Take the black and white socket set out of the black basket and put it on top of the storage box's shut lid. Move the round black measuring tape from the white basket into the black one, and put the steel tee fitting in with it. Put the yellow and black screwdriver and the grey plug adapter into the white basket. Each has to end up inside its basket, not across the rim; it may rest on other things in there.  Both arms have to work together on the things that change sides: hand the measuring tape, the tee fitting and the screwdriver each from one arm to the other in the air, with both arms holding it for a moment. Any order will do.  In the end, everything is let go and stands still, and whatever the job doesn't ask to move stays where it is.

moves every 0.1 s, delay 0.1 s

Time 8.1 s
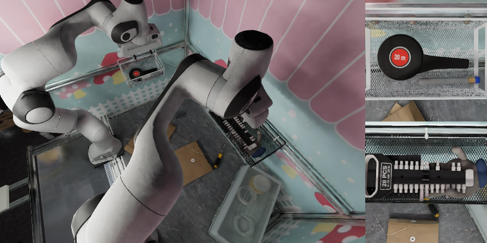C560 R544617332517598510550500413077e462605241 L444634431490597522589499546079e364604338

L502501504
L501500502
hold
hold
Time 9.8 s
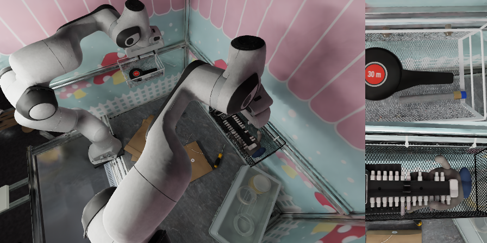C560 R553626334527596498544486412077e467608246 L447644442497596529592491538079e366603341

R557565537488507488500 L495571553510518491500
R555562534490506489500 L497565545508516492500
R547559528494504492500 L498551530505511496500
R539556523497503495500 L498540519503507498500
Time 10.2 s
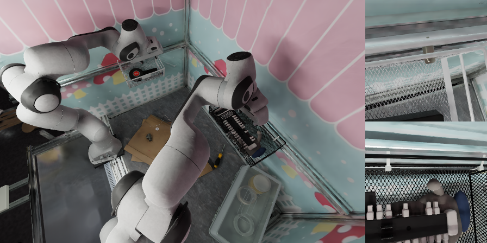C560 R570649344538590479535465413077e478617258 L445666459513592538595478521079e366602346

R532554519500501497500 L498531511502504499500
R527552516 L498527509502503499500
R521544512 L496527508502503500500
R515537508 L494529509
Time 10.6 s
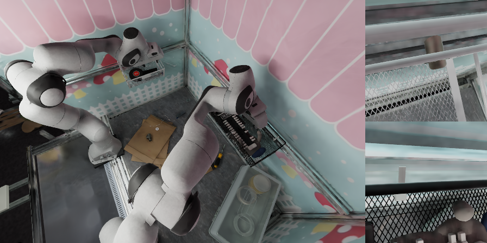C560 R577665348539589478533464413077e484624264 L445673461514591538596478519079e368602350

R510528505 L494524507
R506523503 L494518506
R502515500 L492512502
R500510498 L489507499
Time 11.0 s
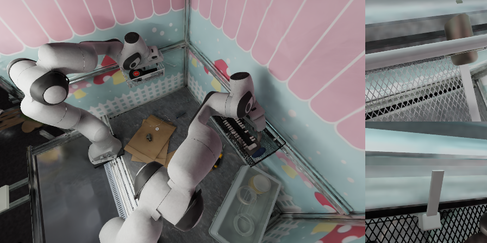C560 R580674350539589478533464413077e486627266 L444679462513591538596478519079e370602352

R498506497501502499500 L485505496
R497504496501503500500 L482505494
R494504494500508502500 L479504490
R491505492500513505500 L477503488
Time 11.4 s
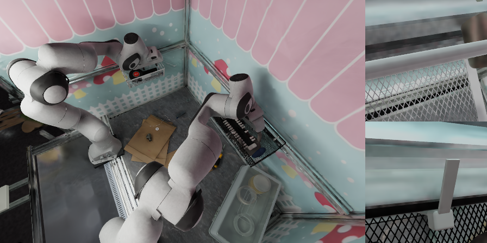C560 R580675349539589477531464412077e486627266 L442680462513592538596478519079e369602351

R490505492500514506500 L476502486501502500500
R491505496502513506500 L476501486
R493507500502510505500 L476500485
R494510501502507505500 L477501484
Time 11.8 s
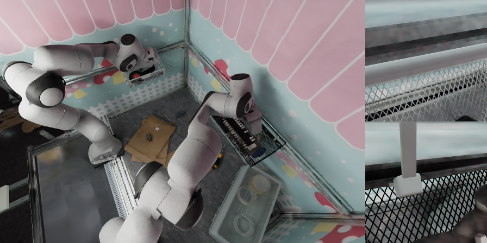C560 R577676346534590472522464410077e486627266 L438680461513591538596479518079e367602349

R494512501502506505500 L479502485
R493513500502505505500 L482503486
R491512500502504505500 L486504487
R490510499501503505500 L490505489
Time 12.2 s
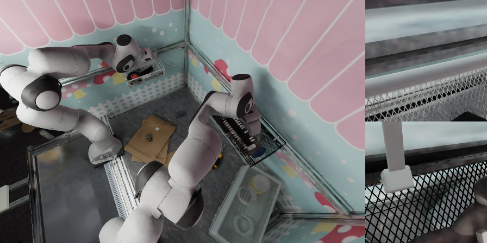C560 R577677346532590471518465408077e486628267 L434679459513591539596478518079e364603345

R489508499501502505500 L493500489
R487507498501502505500 L494495489
R486507497501502505500 L496486488
R484506496501502505500 L499478488
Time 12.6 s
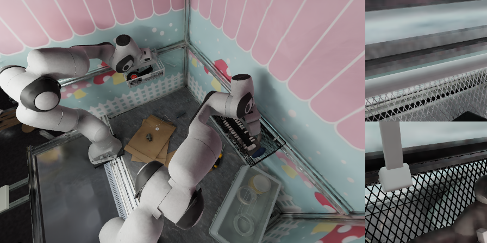C560 R577677346532590471517465408077e486628267 L434679458513591539596479518079e364603344

R484506496501502505500 L500480489
R485506496501502505500 L501485492
R485506496501501505500 L501492493
R485506496501501505500 L501497495
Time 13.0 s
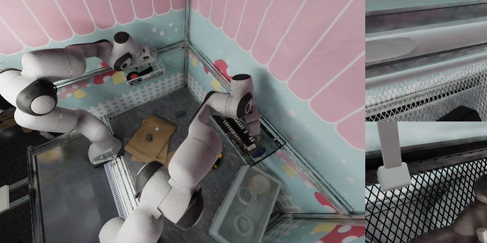C560 R577677346531590471517465408077e486628267 L433674457512591540596479518079e362603342

R485506496501501505500 L502498495
R485506496501501505500 L502498495
R486505496500501504500 L501498496
R489504497 L501498497
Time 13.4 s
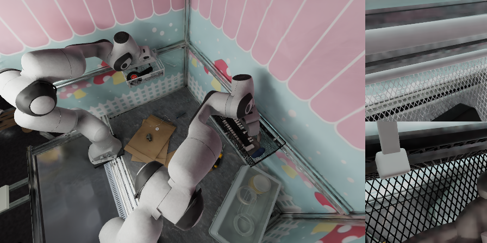C560 R575677346528592472517467407077e486627266 L434674456513591539596479517079e362603341

R493504498 L499498498
R493503498 L499499499
R493503498
R493503498
